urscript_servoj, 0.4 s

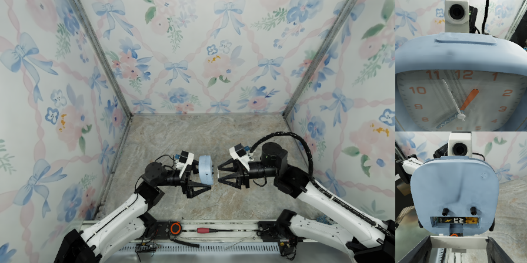R joints 44 54 50 -12 -47 7, 133 -12 318, -2 98 -20, 94 -5 -33, 56. L joints -36 47 25 34 54 -30, 126 40 306, -3 -99 12, -93 7 35, 89. Camera -122 73 875, 63 0 -77, 0 -100 0
servoj([0.7733, 0.9488, 0.8784, -0.2165, -0.8165, 0.1162]) # right
rq_move(102) # right
servoj([-0.6245, 0.8261, 0.4357, 0.5986, 0.9510, -0.5194]) # left
rq_move(9) # left

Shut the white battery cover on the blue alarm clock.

servoj([0.7778, 0.9312, 0.8740, -0.1821, -0.7978, 0.1190]) # right
rq_move(116) # right
rq_move(120) # left
